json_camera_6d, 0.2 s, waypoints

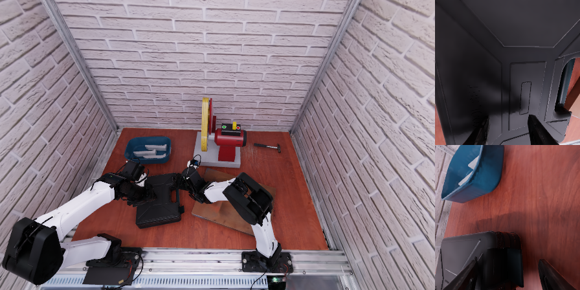R -187 176 938, -62 -7 78, 73 33 60, 63. L -302 242 837, 23 47 85, 94 -34 -7, 42. Camera 887, 3 -65 -76
{"right": {"position": [-0.187, 0.176, 0.938], "rotation": [0.298, -0.941, 0.158, 0.725, 0.332, 0.604], "gripper": 0.063}, "left": {"position": [-0.302, 0.242, 0.837], "rotation": [-0.250, -0.814, 0.525, 0.939, -0.335, -0.072], "gripper": 0.042}}

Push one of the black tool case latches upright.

{"right": {"position": [-0.181, 0.194, 0.952], "rotation": [0.274, -0.944, 0.181, 0.758, 0.328, 0.564], "gripper": 0.061}, "left": {"position": [-0.311, 0.270, 0.841], "rotation": [-0.255, -0.766, 0.590, 0.947, -0.321, -0.008], "gripper": 0.041}}
